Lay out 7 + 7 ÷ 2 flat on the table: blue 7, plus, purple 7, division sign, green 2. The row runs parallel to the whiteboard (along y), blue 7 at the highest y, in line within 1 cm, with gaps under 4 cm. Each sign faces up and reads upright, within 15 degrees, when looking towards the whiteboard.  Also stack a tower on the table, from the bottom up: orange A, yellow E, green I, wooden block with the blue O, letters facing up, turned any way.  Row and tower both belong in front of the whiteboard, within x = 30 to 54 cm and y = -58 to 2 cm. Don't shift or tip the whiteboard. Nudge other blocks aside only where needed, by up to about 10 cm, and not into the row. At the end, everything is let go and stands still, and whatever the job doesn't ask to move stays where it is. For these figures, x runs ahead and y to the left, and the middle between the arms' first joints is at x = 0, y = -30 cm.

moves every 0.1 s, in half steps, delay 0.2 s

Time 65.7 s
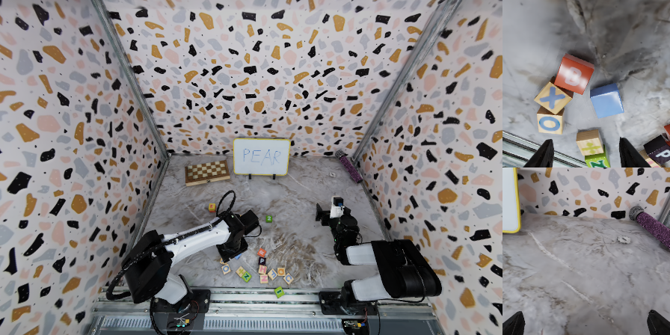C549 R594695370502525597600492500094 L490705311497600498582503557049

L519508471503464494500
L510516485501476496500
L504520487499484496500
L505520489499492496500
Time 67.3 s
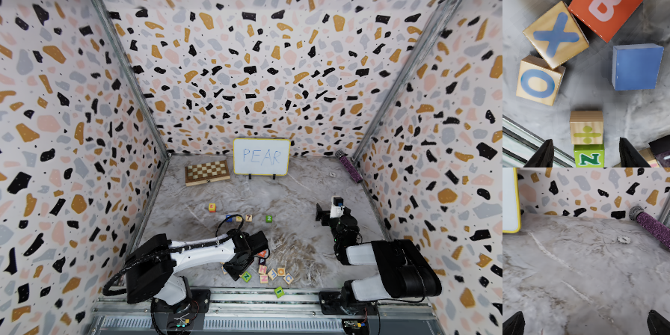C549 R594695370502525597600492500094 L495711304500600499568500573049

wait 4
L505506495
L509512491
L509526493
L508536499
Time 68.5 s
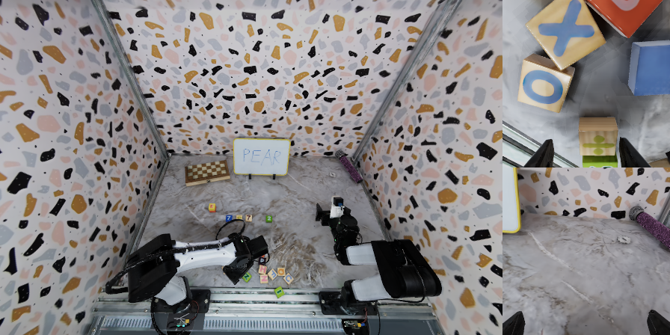C549 R594695370502525597600492500094 L495715302499600499568501573049

L509510505
L507510505
L504510503
L504510503
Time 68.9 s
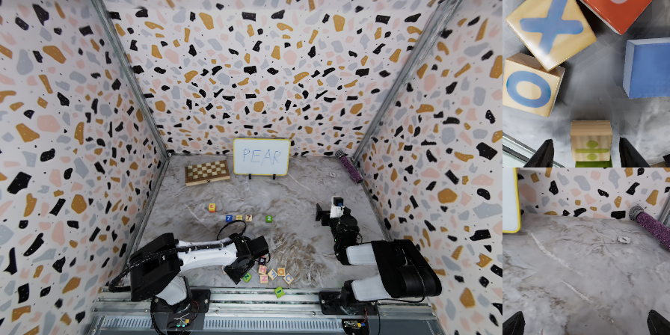C549 R594695370502525597600492500094 L496716302501600499568500573049

L504508503
L502504502
hold
hold
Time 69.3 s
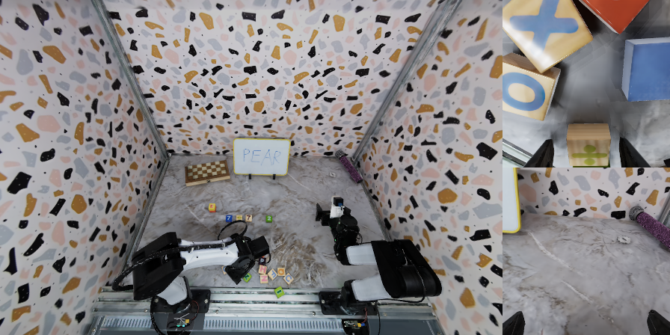C549 R594695370502525597600492500094 L496717303500600499568500573049

hold
hold
L500500500502500502470
L500500500502500502470
L498500500502500502484
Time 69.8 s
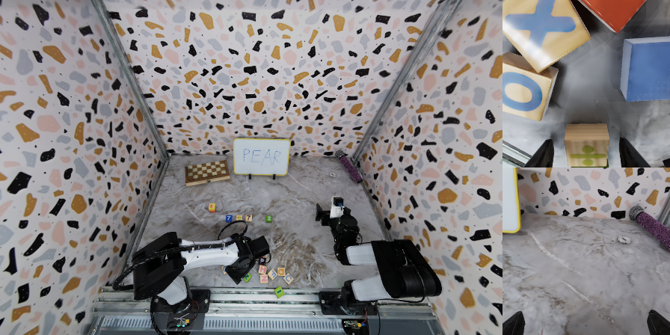C549 R594695370502525597600492500094 L496717303501600499568500573036

L498500502502500502491
L498500502500500502491
L499500504500500502492
L498474502
L498448502
L500430502
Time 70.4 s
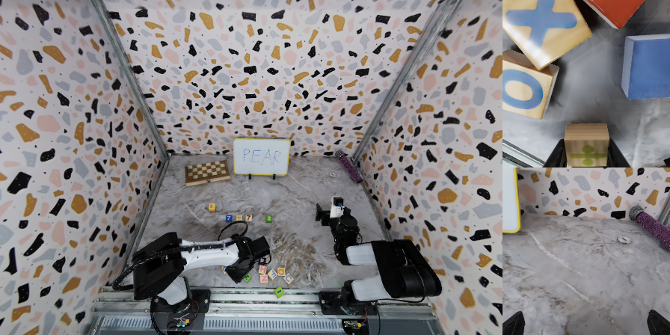C549 R594695370502525597600492500094 L496716302499600499568501573028

L502420504
L502436516502508498490
L502456530500514500490
L515472573500534500490
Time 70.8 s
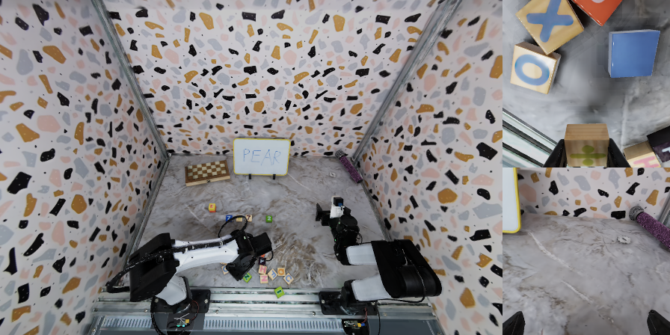C549 R594695370502525597600492500094 L498707304500600500569500572028

L529478615500552500490
L541486646500570500490
L546488653502582498490
L546494653502588498490
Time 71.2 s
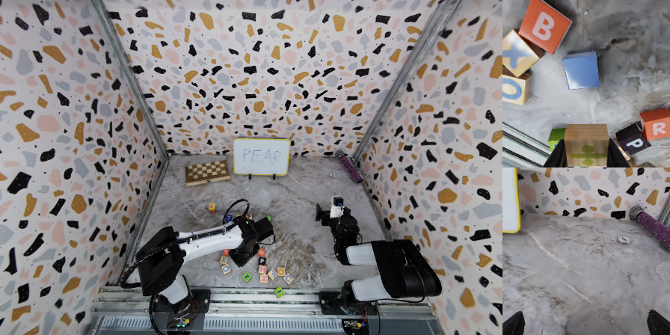C549 R594695370502525597600492500094 L501705319499600499578501562028

L544498652500590498490
L540502640500586500490
L535504629500582500490
L522502592498566500490
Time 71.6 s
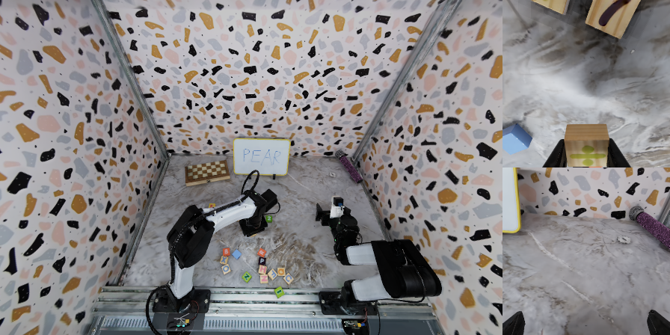C549 R594695370502525597600492500094 L510707345500600500595500530028

L514500565498552500490
L507516535498534500490
L509534523498520500490
L510544519500512500490
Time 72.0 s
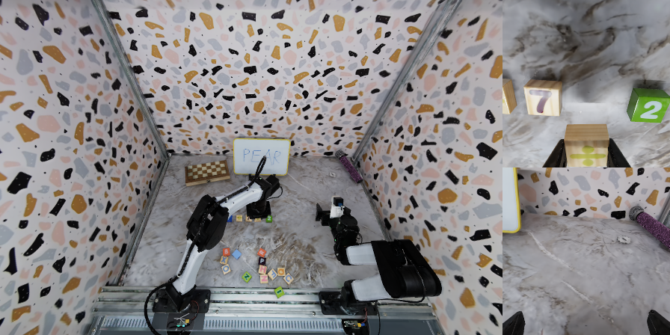C549 R594695370502525597600492500094 L513709358500600500600500505028

L513544523502508498490
L515528522503506496490
L513516521505504493490
L510506519505502495490
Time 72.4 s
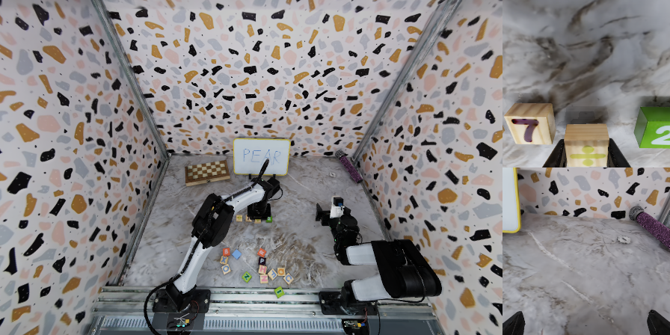C549 R594695370502525597600492500094 L514716358498600497600502501028

L508502517503502496490
L506502513
L506502513
L506498513503502496490
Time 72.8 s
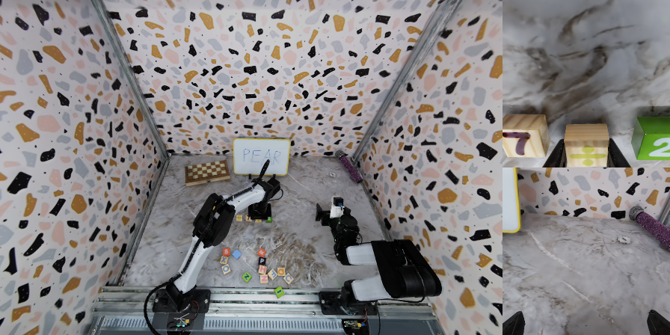C549 R594695370502525597600492500094 L514717359498600498600502500028

L506498513503502496490
L506498513
L505498511
L503498508
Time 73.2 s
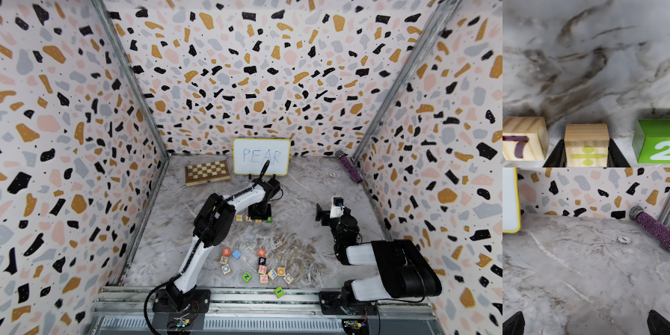C549 R594695370502525597600492500094 L515717360499600499600501500028

hold
hold
hold
hold
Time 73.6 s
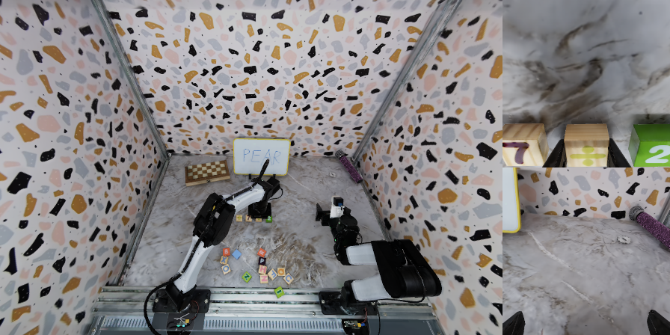C549 R594695370502525597600492500094 L515717361500600500600500499029

L502498498500500500514
L502496498500500500508
L502462498500500500505
L502426498
L500410498
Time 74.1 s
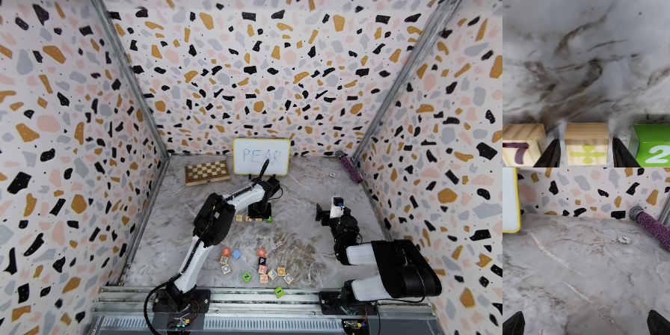C549 R594695370502525597600492500094 L515716361500600500600500499037

L495410491
L491436465494498503500
L493458442493494505500
L507468394494486503513
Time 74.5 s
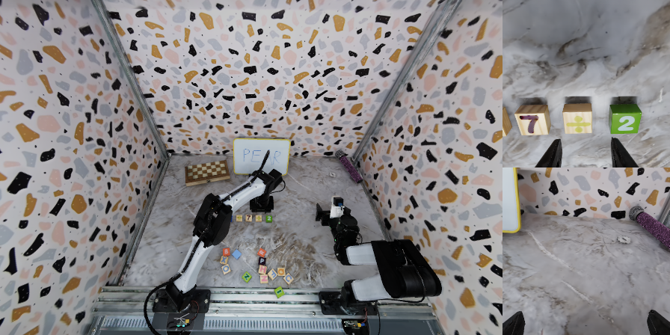C549 R594695370502525597600492500094 L517705363502600502600498499037

L522466356498478500513
L536464328500472498508
L547464329505466493500
L543478335505460493500
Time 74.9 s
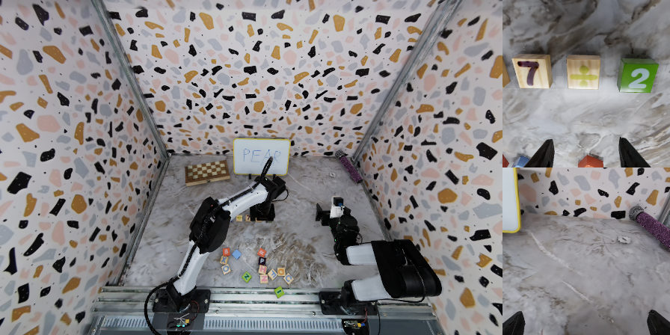C549 R594695370502525597600492500094 L518703344497600497600503504049

L539488336503454496500
L538498336503452496500
L538502336503452496500
L531504347501454494500
